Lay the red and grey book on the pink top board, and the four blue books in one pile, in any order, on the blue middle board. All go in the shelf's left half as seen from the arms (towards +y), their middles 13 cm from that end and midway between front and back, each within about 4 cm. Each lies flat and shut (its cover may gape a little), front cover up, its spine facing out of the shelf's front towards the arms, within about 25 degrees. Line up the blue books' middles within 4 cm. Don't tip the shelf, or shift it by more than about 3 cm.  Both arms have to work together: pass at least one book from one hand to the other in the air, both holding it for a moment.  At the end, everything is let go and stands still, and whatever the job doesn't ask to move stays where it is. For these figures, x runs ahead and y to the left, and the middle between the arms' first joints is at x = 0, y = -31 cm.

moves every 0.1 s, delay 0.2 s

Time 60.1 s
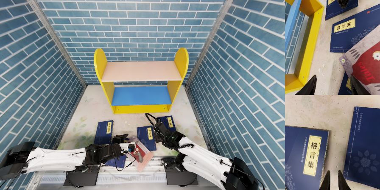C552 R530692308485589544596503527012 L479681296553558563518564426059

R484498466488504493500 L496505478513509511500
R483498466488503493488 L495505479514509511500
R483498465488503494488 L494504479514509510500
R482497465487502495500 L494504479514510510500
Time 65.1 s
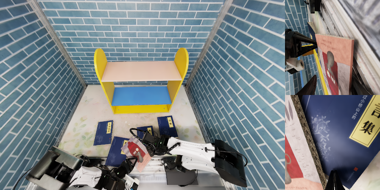C552 R519700285483598509584509553000 L492698268568546557464589472058

R500500500 L517497502499503501500
L513496499500503501483
L508495495500503500483
R510494498 L506493493500503500476
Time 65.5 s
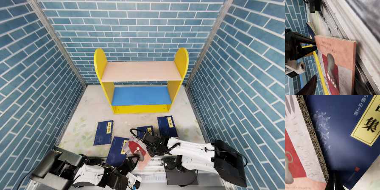C552 R519701285483598508584510554000 L495698271567548557462588472055

R519488497 L504491492499502499485
R529483495 L503489493499501498478
R535483493 L503486492499501497486
R539485490498499496500 L503486491499501497479
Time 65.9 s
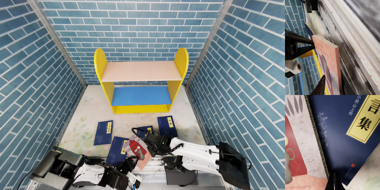C552 R521698285480598510584512553000 L495698271567549556459587473024

R538488488497498495500 L502488491499501498486
R531493488497498494500 L500492492499501499493
R521498489496497494500 L495504492499503506500
R512500491497498495500 L496501492499503506500
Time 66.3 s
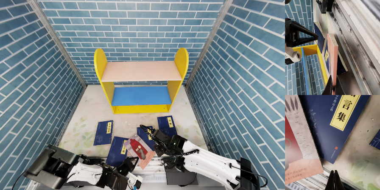C552 R529692285478597512585513552000 L496692271569543558467590472003

R507500495498498497500 L496496493499503506500
R504499496 L497492493499503505498
R503499497 L499490493499503504498
R503499497 L501489493499502503498
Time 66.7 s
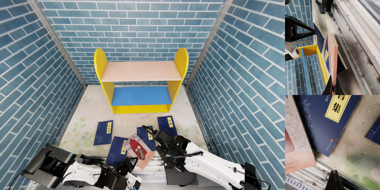C552 R532692283480597510584512553000 L495691270569545557465589472003

R502499498 L503487493
L504486493
L505484493
R499498501 L505485493
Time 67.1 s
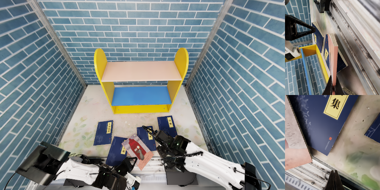C552 R534692283482598509584511553000 L494690270567548557461588473003

R499498501 L506486493498502498498
R498498501 L506488493498502497498
R498498501 L507489493498501497498
R499498501 L507489493498501497498
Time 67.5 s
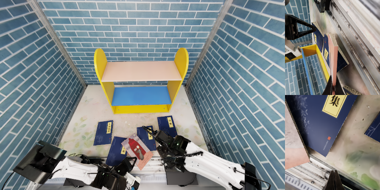C552 R534692282482598509584510554000 L493688270567549556459587473003

R499498502 L507489493498501497498
R499498501 L506489494498501496498
R499499501 L505491496499500497498
L503495498
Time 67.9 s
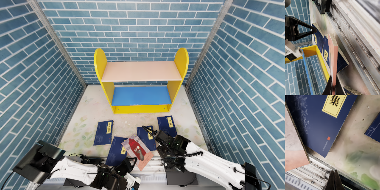C552 R534692282482598509584511554000 L494687269567549556459587473003

L502497499
hold
hold
hold
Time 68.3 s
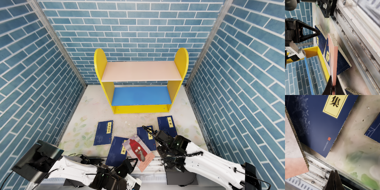C552 R534692283482598509584511554000 L495686268569548555461588472003

hold
hold
hold
hold
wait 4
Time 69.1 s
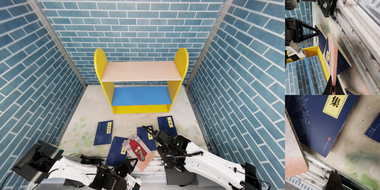C552 R534692283482598509584511554000 L495686268568548555461588472003

hold
R501486502495507502520 L497479510501495499498
R503472503490513505520 L494458520502490498498
R504471504489513509526 L493446525502487497498
R507481498488509510512 L491447527503485497498
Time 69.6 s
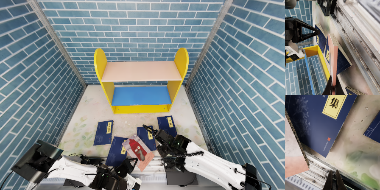C552 R533689284480598509586513550012 L495683269567548556461588472003

R509492492487504510507 L486462528504486502498
R505496490489500508500 L485483522504489506498
R501496492491498511507 L485481522503489506498
R500496494492498513507 L486473522503489504498
